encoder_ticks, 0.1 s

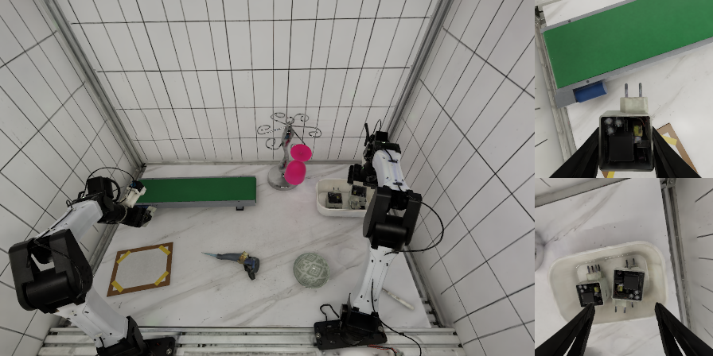R joints -20 120 110 -62 -2 0, 451 -463 139, 30 -8 -95, -33 -94 -3, 78. L joints 15 101 73 -37 17 32, 411 361 106, 45 -19 -87, -37 -93 1, 59. Camera -135 -68 860, 67 -4 -74, -9 -100 -2
1816,3413,3302,1338,2027,2047,78,2218,3196,2873,1625,2240,2408,59

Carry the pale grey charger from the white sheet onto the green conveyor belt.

1814,3571,3542,1206,2056,2107,78,2196,3357,3125,1593,2178,2274,45
